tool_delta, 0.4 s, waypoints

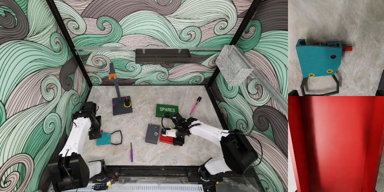R 210 851 326, -13 99 4, 22 -1 98, 66. L -297 752 347, -7 98 16, -20 -17 97, 92. Camera 879, 0 77 64, 100 0 0

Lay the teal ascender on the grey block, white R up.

R500500500500500500496 L499476521512496501501
